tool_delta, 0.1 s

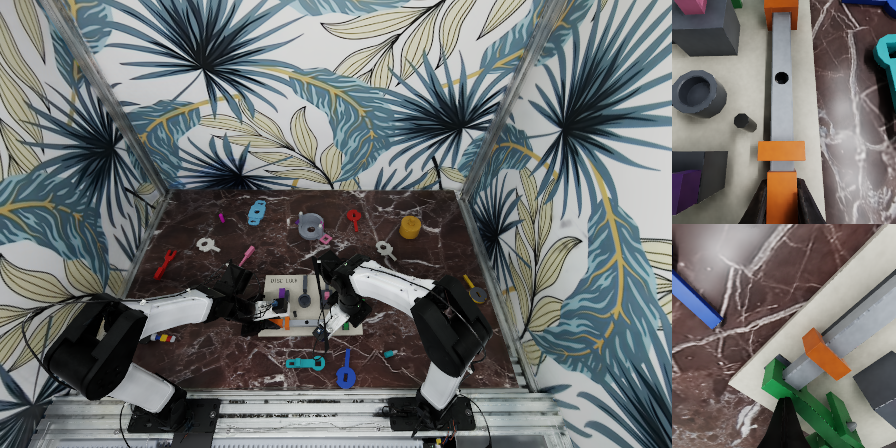R 44 843 337, 1 100 -1, -71 1 71, 0. L -156 867 330, 64 77 2, 2 1 -100, 18. Camera 890, 1 79 62, 100 -1 0

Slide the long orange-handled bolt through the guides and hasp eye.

R502501506501500499500 L511493506502501501485
